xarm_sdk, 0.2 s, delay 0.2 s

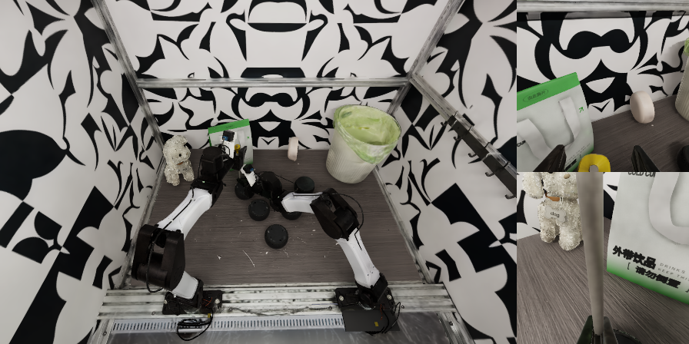R 468 151 99, 58 78 -24, 80 -60 0, 6. L 473 149 303, 90 -41 -13, -42 -91 0, 53. Camera -129 98 898, 63 -3 -78, -2 -100 2
right.set_servo_cartesian([468.0, 151.1, 98.6, 180.0, -76.0, 53.1])
right.set_gripper_position(51)
left.set_servo_cartesian([473.0, 149.3, 302.7, -179.9, -82.5, -24.8])
left.set_gripper_position(479)

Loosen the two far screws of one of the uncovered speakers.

right.set_gripper_position(0)
left.set_servo_cartesian([472.8, 151.2, 302.5, -181.9, -82.1, -22.8])
left.set_gripper_position(484)
